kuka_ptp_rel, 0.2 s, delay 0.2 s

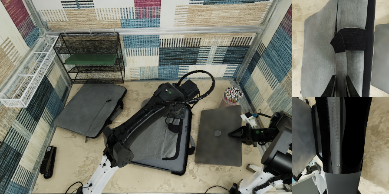R joints -39 95 64 -77 -50 -34, 257 -346 123, 31 72 -62, -11 -62 -78, 15. L joints -55 132 150 -88 -17 -40, 328 -68 220, 42 -9 -90, -19 -98 0, 18. Camera -124 40 876, 64 1 -77, -1 -100 -3

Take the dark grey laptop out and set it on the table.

R: PTP_REL {A1 -0.02, A2 0.20, A3 0.16, A4 -0.42, A5 0.06, A6 -0.30}
R: GRIP(0.0)
L: PTP_REL {A1 -0.13, A2 -0.12, A3 -0.20, A4 0.09, A5 -0.51, A6 -0.06}
L: GRIP(0.0)
